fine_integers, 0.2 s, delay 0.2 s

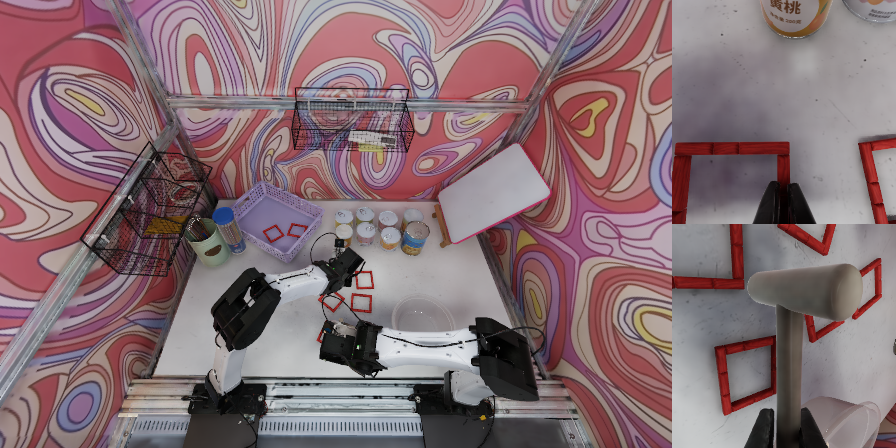R 153 -72 87, 57 -13 -82, 76 -31 57, 12. L 370 9 50, 60 -4 -80, -10 -100 -2, 7. Camera -101 17 896, 63 0 -78, 0 -100 1
15274,-7195,8707,21578,15032,5685,1228,37011,879,4972,29650,-1510,9899,674

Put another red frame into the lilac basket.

15273,-7199,8678,21570,15034,5672,0,39798,3296,11951,29510,-1483,9997,0
